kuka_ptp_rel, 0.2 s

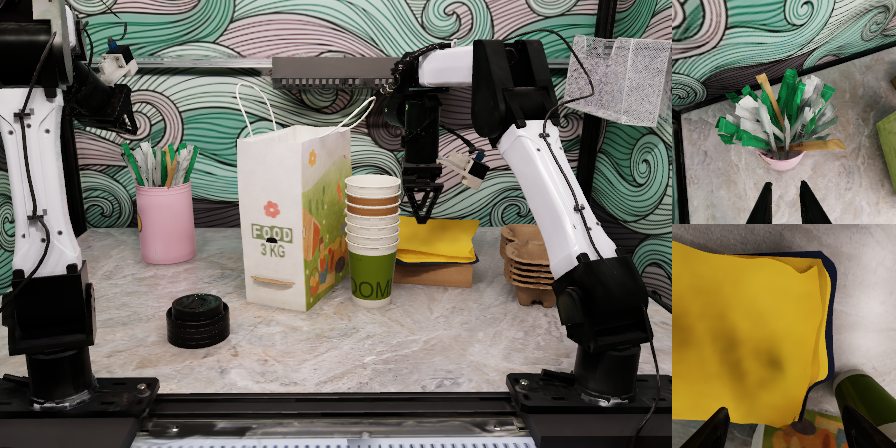R joints 19 135 131 -87 1 114, 426 -156 128, 0 -2 -100, -100 8 0, 79. L joints 17 96 88 -36 28 25, 460 357 268, 74 -28 -62, -35 -94 0, 21. Camera -586 6 403, 96 -1 -28, -1 -100 0

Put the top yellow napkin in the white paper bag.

R: PTP_REL {A1 0.11, A2 -0.82, A3 -6.33, A4 5.21, A5 0.16, A6 1.28}
R: GRIP(79.9)
L: PTP_REL {A1 -1.29, A2 3.61, A3 1.05, A4 2.75, A5 -0.59, A6 -0.54}
L: GRIP(19.6)
